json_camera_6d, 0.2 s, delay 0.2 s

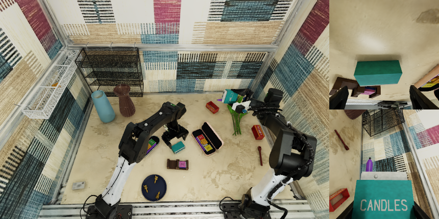R 347 -66 857, -78 -39 49, 10 -85 -52, 70. L 69 184 910, 22 79 57, 85 -45 29, 87. Camera 875, -1 -63 -77
{"right": {"position": [0.347, -0.066, 0.857], "rotation": [-0.617, 0.355, -0.702, 0.104, -0.848, -0.520], "gripper": 0.070}, "left": {"position": [0.069, 0.184, 0.910], "rotation": [-0.483, -0.423, 0.767, 0.847, -0.448, 0.286], "gripper": 0.087}}

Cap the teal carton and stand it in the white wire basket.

{"right": {"position": [0.347, -0.066, 0.857], "rotation": [-0.617, 0.354, -0.703, 0.105, -0.848, -0.519], "gripper": 0.064}, "left": {"position": [0.071, 0.200, 0.926], "rotation": [-0.484, -0.417, 0.769, 0.853, -0.420, 0.310], "gripper": 0.088}}
